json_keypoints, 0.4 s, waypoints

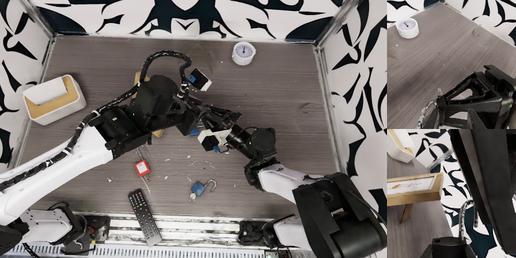R 331 -82 182, 61 79 2, 45 -37 81, 31. L 320 -69 238, 46 -69 -56, -77 -63 14, 31. Camera 66 -47 777, 34 0 -94, 3 -100 1
{"right": {"points": [257.6, -177.1, 179.8, 319.7, -73.0, 160.8, 342.8, -91.8, 202.4]}, "left": {"points": [265.2, 13.6, 305.8, 300.8, -84.7, 241.7, 339.7, -52.9, 234.5]}}

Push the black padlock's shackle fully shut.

{"right": {"points": [257.5, -177.0, 180.0, 326.5, -78.5, 173.9, 335.5, -85.8, 190.2]}, "left": {"points": [268.8, 28.3, 289.5, 305.8, -69.5, 225.3, 345.2, -36.5, 218.6]}}
